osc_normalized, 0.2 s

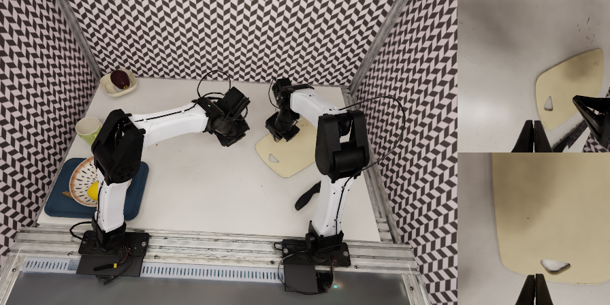R 379 -201 73, 10 4 -99, -69 -72 -10, 0. L 349 -64 120, 36 -38 -85, 37 -78 50, 0. Camera -193 -28 844, 55 0 -84, 4 -100 3

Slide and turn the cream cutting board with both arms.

[0.121, -0.055, 0.046, 0.007, -0.038, -0.045, 1.00, -0.014, -0.109, -0.018, -0.018, 0.023, 0.011, 1.00]
